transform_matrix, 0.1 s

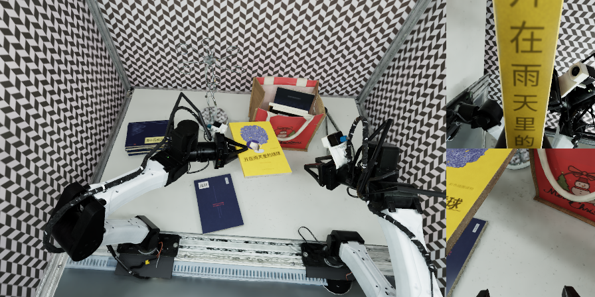R 207 -203 237, 59 59 -55, 60 -78 -20, 46. L 236 9 253, 22 -96 -17, 11 -15 98, 12. Camera -170 45 867, 55 3 -83, 6 -100 0
right matrix: 0.546 0.599 0.586 0.207 0.216 -0.777 0.591 -0.203 0.809 -0.196 -0.554 0.237; gripper: 0.046
left matrix: 0.969 0.113 0.218 0.236 0.233 -0.146 -0.962 0.009 -0.077 0.983 -0.168 0.253; gripper: 0.012

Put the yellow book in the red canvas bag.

right matrix: 0.040 0.800 0.599 0.202 0.440 -0.552 0.708 -0.174 0.897 0.236 -0.374 0.274
left matrix: 0.974 0.003 0.227 0.268 0.227 -0.010 -0.974 0.037 -0.001 1.000 -0.010 0.312; gripper: 0.000
